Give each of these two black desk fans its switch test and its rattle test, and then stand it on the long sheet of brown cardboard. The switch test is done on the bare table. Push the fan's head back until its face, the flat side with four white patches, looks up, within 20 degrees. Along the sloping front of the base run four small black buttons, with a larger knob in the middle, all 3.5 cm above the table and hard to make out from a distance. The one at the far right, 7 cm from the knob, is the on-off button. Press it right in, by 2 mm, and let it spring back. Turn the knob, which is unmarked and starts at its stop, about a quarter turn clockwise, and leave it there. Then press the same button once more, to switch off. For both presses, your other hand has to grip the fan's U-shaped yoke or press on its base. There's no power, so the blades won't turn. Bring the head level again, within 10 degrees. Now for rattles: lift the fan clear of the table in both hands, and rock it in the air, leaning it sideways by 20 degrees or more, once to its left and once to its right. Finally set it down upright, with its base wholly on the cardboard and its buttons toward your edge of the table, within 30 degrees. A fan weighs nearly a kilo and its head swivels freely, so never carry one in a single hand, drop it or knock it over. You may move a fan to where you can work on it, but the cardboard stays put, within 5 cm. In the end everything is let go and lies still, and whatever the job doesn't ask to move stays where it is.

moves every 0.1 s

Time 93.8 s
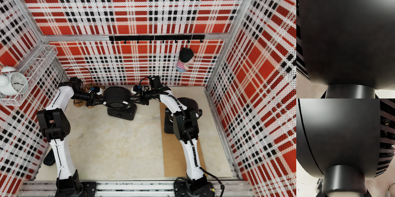C552 R472683393411546507501485599035 L425685395579559515510512401036

R501467461500495506490 L504465460505503499490
R501467471502495507490 L504465470508503499490
R501469473504493507490 L504467471510503499490
R501472471504491508490 L504471469510502498490
R502475472503491508490 L505474472510503498490
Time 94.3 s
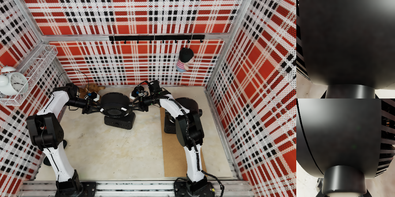C552 R471682377412548499497497600035 L424683377578562510513501401036

R503476471503490508490 L506475470510502498490
R504477471504489508490 L507476470511501498490
R504478471504489508490 L507477470511501498490
R504479471504489509490 L507477469511500497490
R504480472505488509490 L507479470512500497490
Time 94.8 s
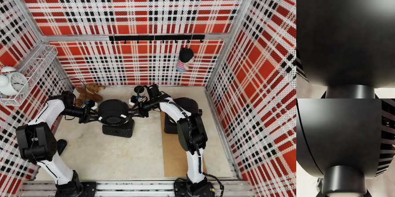C552 R471682365413548490489501599035 L424684361577563511517496401035

R504482473505488509490 L507481470511499497490
R504483473505488509490 L508482469511498497490
R505484474505488509490 L509483469511497497490
R505484477505489509490 L509484473511498496490
R505484481504490509490 L508484478510498496490
